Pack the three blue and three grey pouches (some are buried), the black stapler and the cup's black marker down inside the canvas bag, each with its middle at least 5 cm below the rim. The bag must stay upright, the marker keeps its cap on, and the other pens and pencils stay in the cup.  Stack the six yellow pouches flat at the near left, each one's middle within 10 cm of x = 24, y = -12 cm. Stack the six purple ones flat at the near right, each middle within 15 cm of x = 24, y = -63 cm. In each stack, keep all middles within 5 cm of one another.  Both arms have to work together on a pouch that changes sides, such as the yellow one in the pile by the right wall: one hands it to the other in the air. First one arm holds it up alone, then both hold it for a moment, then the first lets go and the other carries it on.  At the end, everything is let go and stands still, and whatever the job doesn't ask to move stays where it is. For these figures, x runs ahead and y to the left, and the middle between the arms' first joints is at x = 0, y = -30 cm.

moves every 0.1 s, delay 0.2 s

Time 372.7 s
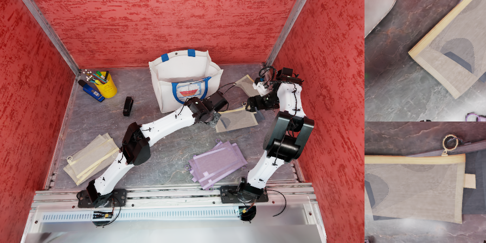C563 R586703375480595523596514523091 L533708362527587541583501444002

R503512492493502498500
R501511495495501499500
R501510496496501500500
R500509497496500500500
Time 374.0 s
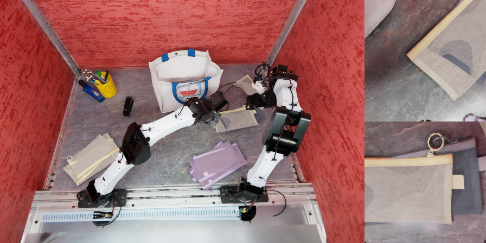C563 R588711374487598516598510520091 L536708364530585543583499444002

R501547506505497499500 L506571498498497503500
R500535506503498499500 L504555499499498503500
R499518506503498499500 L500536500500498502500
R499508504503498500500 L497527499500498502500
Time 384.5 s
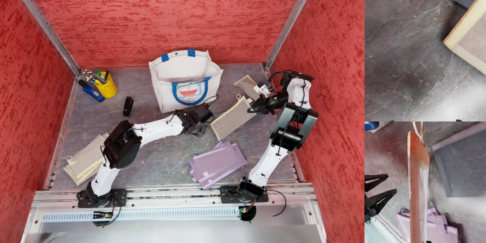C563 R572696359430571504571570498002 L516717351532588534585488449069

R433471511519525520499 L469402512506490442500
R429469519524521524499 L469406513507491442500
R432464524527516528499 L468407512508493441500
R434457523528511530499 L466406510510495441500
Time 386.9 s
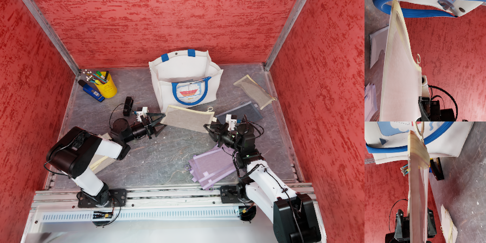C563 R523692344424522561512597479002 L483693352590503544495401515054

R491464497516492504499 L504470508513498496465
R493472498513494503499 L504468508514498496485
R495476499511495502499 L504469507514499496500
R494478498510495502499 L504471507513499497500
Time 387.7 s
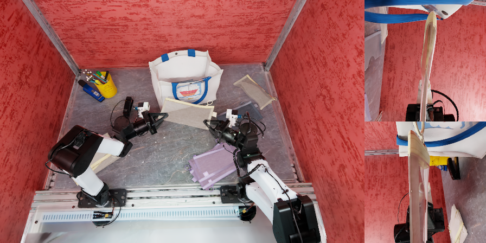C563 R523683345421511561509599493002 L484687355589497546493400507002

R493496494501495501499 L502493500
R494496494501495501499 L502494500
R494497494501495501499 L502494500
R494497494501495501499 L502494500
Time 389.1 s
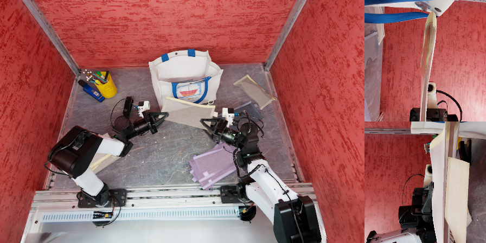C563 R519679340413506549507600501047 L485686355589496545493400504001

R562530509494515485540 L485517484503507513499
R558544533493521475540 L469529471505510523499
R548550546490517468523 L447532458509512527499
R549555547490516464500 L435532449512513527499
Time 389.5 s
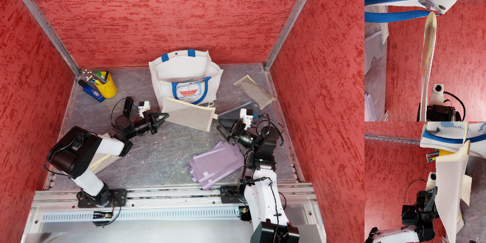C563 R536675339418507557515599508079 L484688354590500543499400502002

R553553542491511459500 L433534448512512524499
R553552536491507456500 L435536449510510520499
R554550531491500454500 L439533453508506515499
R554553524489496454500 L442531456506502511499
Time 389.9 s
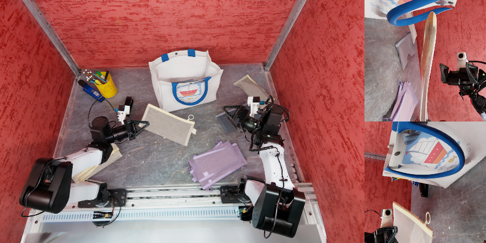C563 R549683359431534564548588505091 L458692344588518545528405484001

R556556517486492455500 L446526459504496506499
R557555510484489456500 L449523462502492502499
R559553504483486457500 L452519464499486499499
R561551499482483459500 L454515466497482496499
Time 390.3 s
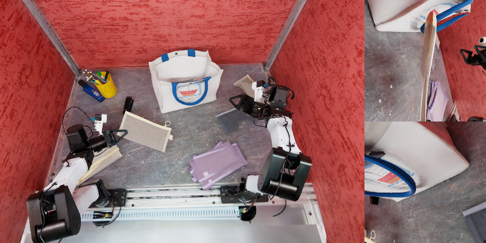C563 R563689373445558561578561512091 L434698338577525558544412479001

R563550492481480460500 L456507468496479494499
R565549488479478462500 L456501471496477492499
R565546485478478465500 L459499468495477490499
R565542485478479468500 L461497466495478488499
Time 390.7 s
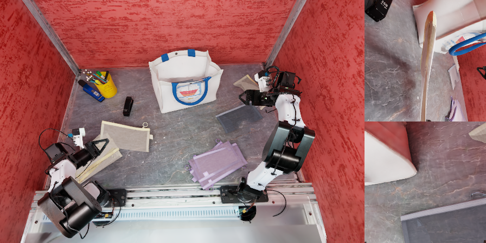C563 R580696384461576552592528527091 L412704331556531577549413499001

R545535480480488479500 L464495463497482489499
R525529475482496489500 L467495461498485489499
R510525469483501496500 L473495460502490490499
R506523470484502498500 L478495461504493492499
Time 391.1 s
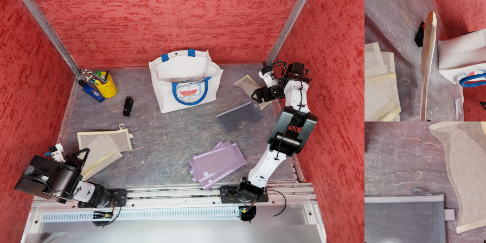C563 R594700389473585545591507540091 L395706321536532588541410516001

R506522471484503499500 L485497467506496493499
R506522471484503499500 L490497474506497494499
R506522471484504499500 L499502487505499493499
R506522472484504499500 L505507496504499492499
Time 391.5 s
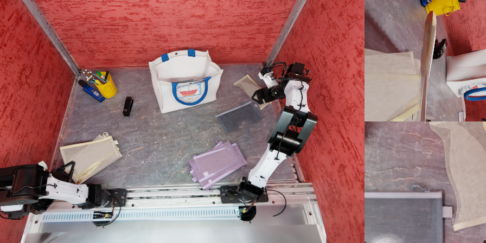C563 R595700389473586544590506542091 L382710308525531592538410520001

R506521474485504499500 L508508501503499491499
R504519478487503500500 L508509501502499492499
R501515483490502500500 L508508502502499493499
R498510488493501501500 L508507502502499494499
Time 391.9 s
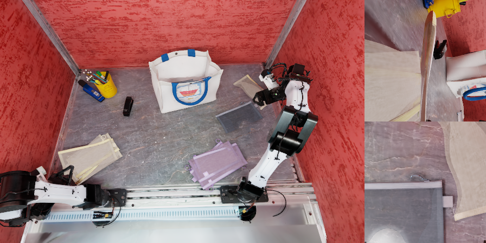C563 R596702385476589539592507540091 L380713306525528593535408518001

R497505493497500501500 L508505502501499495499
R498502497 L507504501501499496499
L506502500500500499519
R499498502 L505501500498500501519
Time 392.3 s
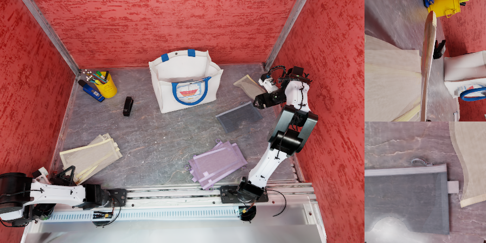C563 R597706382476592532592511538091 L381715306525526593532407517001

R499497502 L500506497495500506533
R499497503 L496507495493499509520
R499497502 L491513493492498511516
R500497502 L489517492491497511506
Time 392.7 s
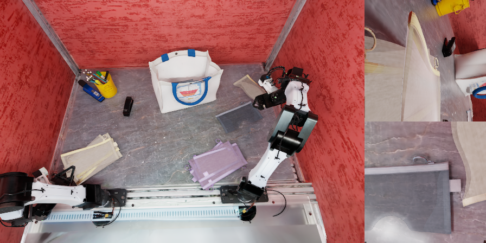C563 R596706381476592532592511538091 L379718305523535591545413521038

R500497502 L491518493492497508500
R499497502 L494516494494497506500
R499497502 L495506493496497502500
R499497502 L494497492497496499500
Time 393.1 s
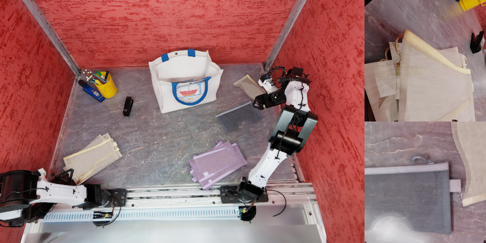C563 R596706381476592532592511538091 L373725302516548586561426529043

R499498502 L493486492497496498500
R499498501 L491478493497496499500
R499498501 L498466496496495500508
L506457499495494498508
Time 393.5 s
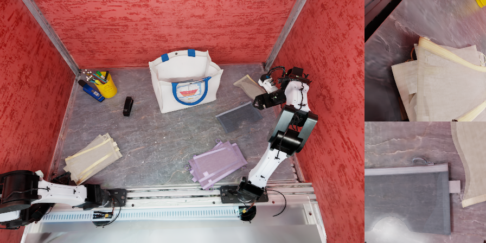C563 R596706382476591532592511538091 L369726299512553584566433533043

L532463518491502493500
L553474536487509488495
L575486551487518483495
L585494552487520480500
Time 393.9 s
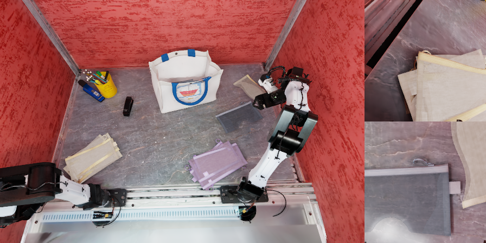C563 R596706382476591533592511538091 L369714302507565576577448537049

L584495543487521480500
L582495538487522481500
L581494530486523483500
L580493526485524485500
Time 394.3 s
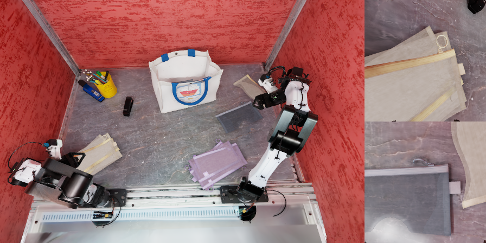C563 R596706382476591533592511538091 L394711320538571559583446513046

L579489521484525490500
L576486521484526494500
L576487518484525498500
L575490514484524501500
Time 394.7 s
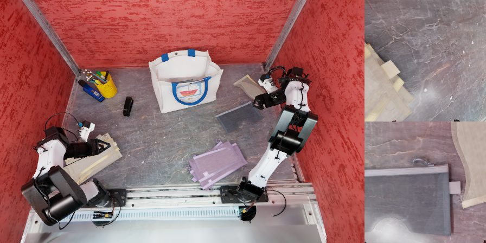C563 R596706382476591533592511538091 L422708329561573530579441485046

L575493511487523506500
L573494511490522509500
L573497512494521512500
L571500513497519513500
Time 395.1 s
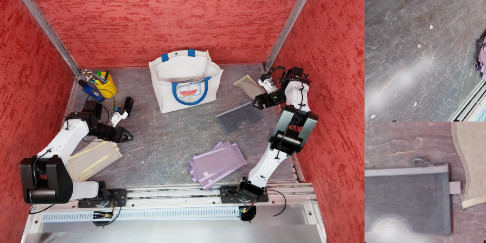C563 R596706382476591533592511538091 L446704335563577504573442464046

L571503513501518514500
L570505513504517515500
L569507514508515515500
L568509515510514514500
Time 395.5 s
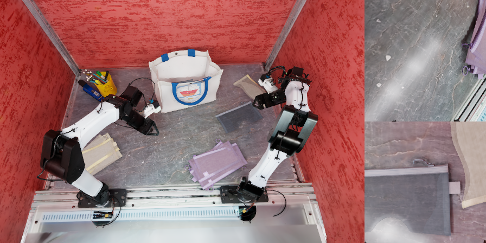C563 R596706382476591533592511538091 L476702342551585490564454438046

L566511516513512513500
L565513518515511512500
L565514520518511510500
L566515521519511509500
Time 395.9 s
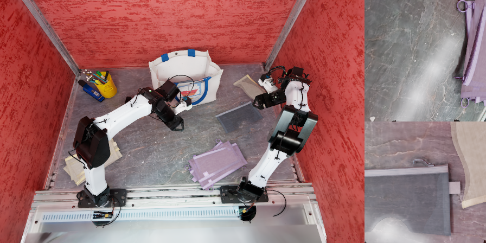C563 R596706382476591533592511538091 L500702347543590495554470421046

L569516518520511505500
L572518515519511502500
L544517508512507502500
L517515505505503503500
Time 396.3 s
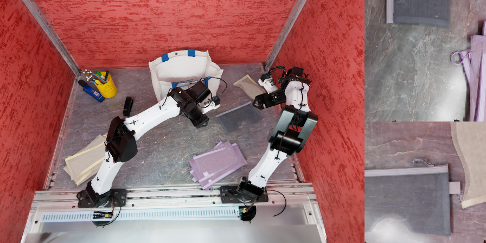C563 R596706382476591533592511538091 L527703354541590511542492410046

L494513502500499505500
L491509506499498504500
L492509505498498503500
L493509503498498503500
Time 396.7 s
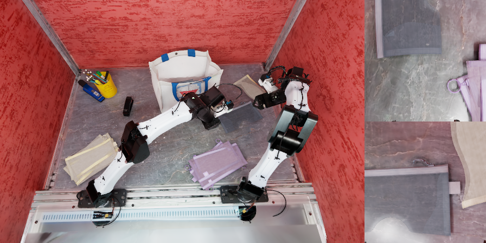C563 R596706382476591533592511538091 L537705355542589516536500407046

L494510502498498503500
L496509500498499502500
L498508498
L499505498
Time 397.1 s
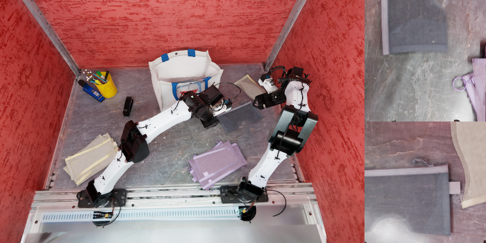C563 R596706382476591533592511538091 L535706356541590517537500407046

L499504499
L499504498
L499504499
L500503499
hold
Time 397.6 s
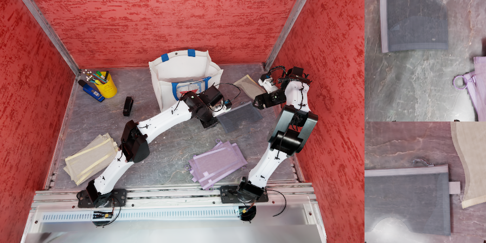C563 R596706382476591533592511538091 L535707355540590516537500407046

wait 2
R501521507503500498500 L508514506501499497500
R502542513506499497500 L514529512503499495500
R500561510504499498500 L514545514502499496500
R497567507502499499500 L512552514501498498500
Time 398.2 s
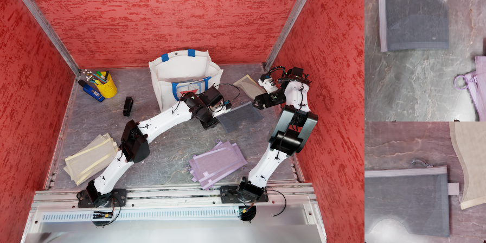C563 R597708382476591534592510538091 L535709356540590516537500407046

R495559507500499500500 L511544512
R494551504498500501500 L510535510501499498500
R496533503 L510522508502499497500
R498521501498501501500 L510515507502500497500
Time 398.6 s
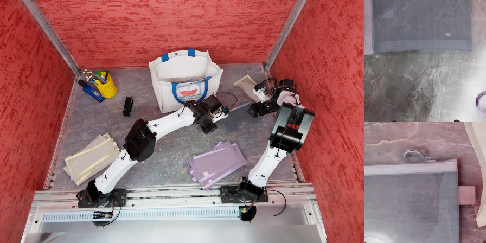C563 R595726382476591534591509540091 L537729358537591515539499408046

R499516500 L507510504502500497500
R498515498496501501500 L504510502501500498500
R498515498496501501500 L503507501
R498516498496500501500 L501506500
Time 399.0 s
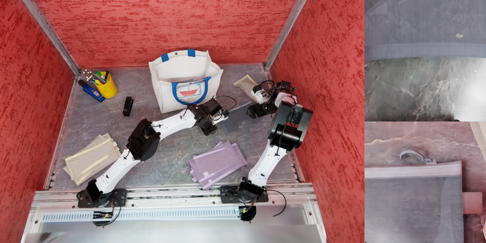C563 R595727383476591535591508540091 L538734360539591516539500408046

R498516498496500501500 L500505499
R499513498497500501500 L499506498
R500507499 L499505499
L499505499
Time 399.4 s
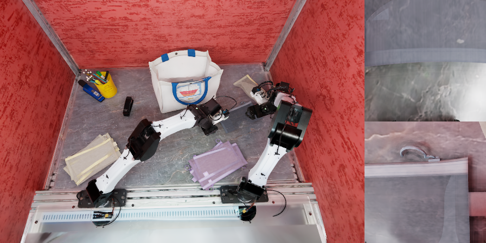C563 R594730382475591533591511540091 L539734360540590517539500408046

L498506498
L498505498
L498505498
R501502500 L497505497
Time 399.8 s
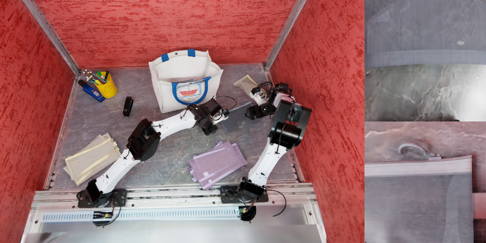C563 R594731382475591532591511540091 L539734360541590517539500408046

R501506500 L497505497
R501508499 L497505497
R500509499 L497505497
R489509492 L497505497
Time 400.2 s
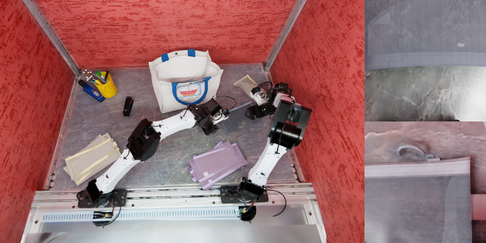C563 R594731383475591533591510540091 L539734361541589518539500408046

R478510485 L497505497
R469506480 L497505497
R464505478497500502500 L497505497
R470503479496501503500 L497505497
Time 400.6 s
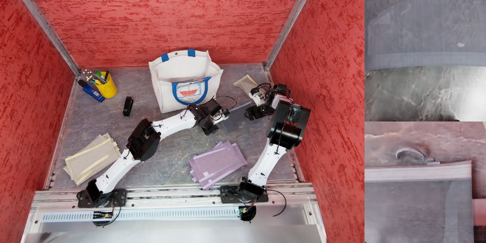C563 R591732382478590537591506540091 L539734361541589518539500408046

R476502480495502503500 L497505497
R481501481495502503500 L497505497
R481501481495502503500 L497505497
R483501481495501503500 L497505497
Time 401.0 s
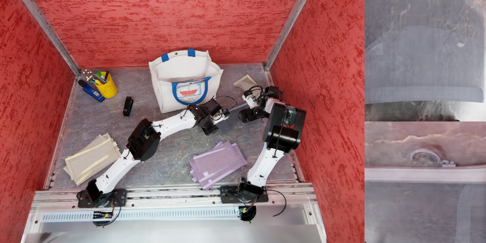C563 R584732380477590536591507541091 L539734361541589518539500408046

R486501483496501503500 L497505497
R488501484496501503500 L497505497
R487501485496501503500 L497505497
R486501485495501503500 L497505497
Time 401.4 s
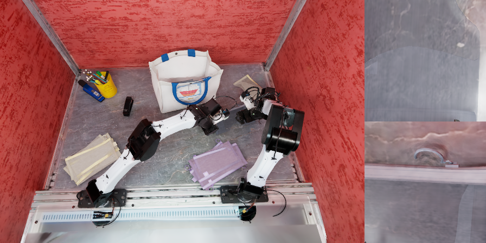C563 R581732378477590536591508540091 L539734361541589518539500408046

R485501484495500504500 L497505497
R485501484495500504500 L497505497
R485501484495499505500 L497505497
R486502484495499505500 L497505497
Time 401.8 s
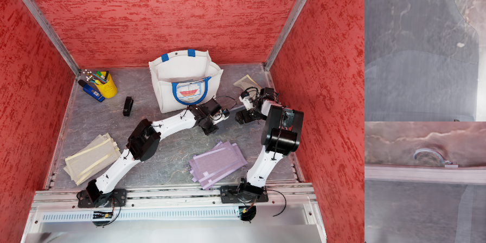C563 R580732378478590536592507539091 L539734361541589518539500408046

R486502484495499505500 L497505497
R500500500500500500500 L497505497
L497505497
L497505497
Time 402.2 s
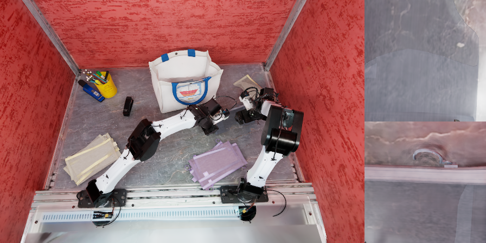C563 R580732378478590537592507538091 L539734361541589518539500408046

L497505497
R499501498 L497505497
R499501498 L497505497
L497505497
L497505497
L497505497
L497505497
L497505497
L497505497
R495497499500499502500 L497505497
R490494498501497504500 L497505497
R487485498505496512500 L497505497
R484477498510495519500 L497505497
R484467496512499530486 L497505497
R484461494511503537486 L497505497
R481456490505504541479 L497505497
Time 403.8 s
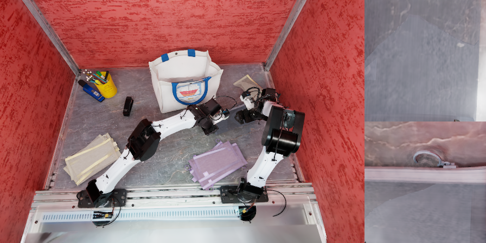C563 R580730378472587540592512538089 L539734361541589517539500408046

R476455486499503543487 L497505497
R474453483494496544480 L497505497
R471452481491490544486 L497505497
R471463481485490541480 L497505498
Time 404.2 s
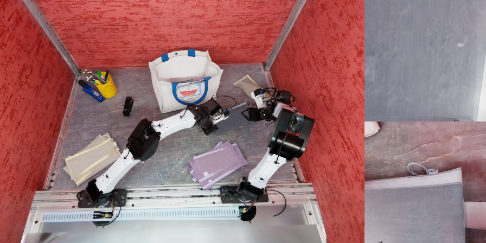C563 R583720378454574549588533533063 L539734361542589517539499408046

R473474480480492536487 L497505498
R478474482480494521477 L497505498
R483468487483494509484 L496505499
R485467492487494501467 L496505499
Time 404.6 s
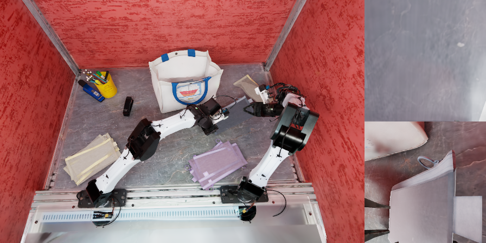C563 R577711375426559532567567530033 L539734361542589517539499408046

R487474496488494498475 L496505499
R491483496493496498492 L496505499
R498492497498498496500 L496505499
R499496496 L496505499
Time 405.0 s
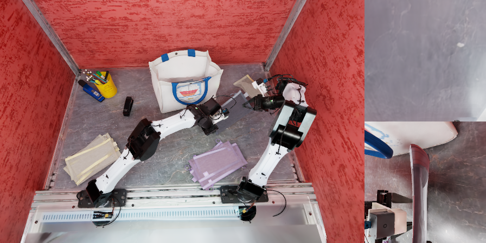C563 R572701375423560523564572528002 L539734361542589517539499408046

R499495496 L496505499
R499495496 L496505499
R499495496 L496505499
R499495496 L496505499
R499495496 L497505499
R500495496 L497505498
R500496496 L496505499
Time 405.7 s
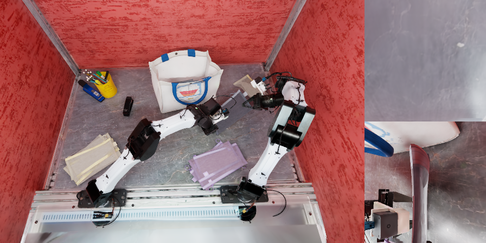C563 R571700375424562522565570528002 L539734361542589517539499408046

R500498497 L496505499
R500498498 L496505499
L497505499
L496505499
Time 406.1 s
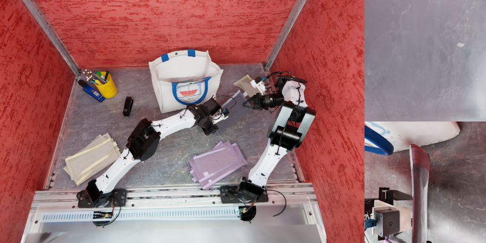C563 R571699374425563521566570528002 L539734361542589517539499408046

L497505499
R503499499 L492499496
R505499499499499501499 L487493494499500503500
R504491498498499502499 L481481491499500504500
R503484498497499502499 L476469489498500504500
R506473502499499501499 L474453488499500504500
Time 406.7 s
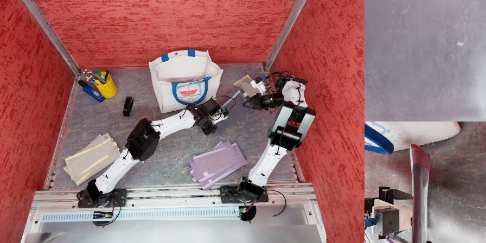C563 R571698373425563520566570527002 L538734360542589517539499408046

R509467506502498499499 L476437490
R512467501510495489499 L488438498503500497500
R513472493515492481499 L500440506507500493500
R511468479520490472499 L506449509507500491500
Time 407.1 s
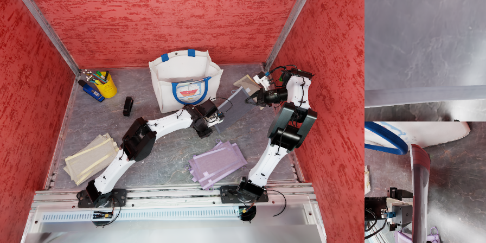C563 R572687374425563520566569528002 L529731354532594510539496408046

R511455472525489466499 L507457509507500492500
R509447469529488463499 L506461508506500493500
R510445471530489462499 L507460508507501493500
R508447473529489464499 L507459509507501492500
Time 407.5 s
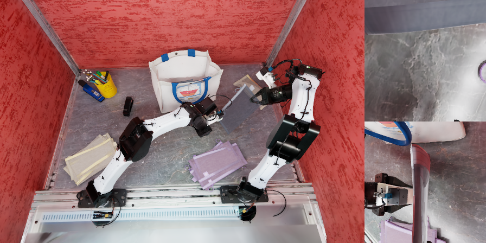C563 R573675365439575526577548542002 L529728354533594511540497408046

R505446476529489465499 L508459509507500492500
R497441480530487467499 L508461509506500492500
R491432484533486468499 L507467508506500494500
R481425493536481472499 L506479506504501496500
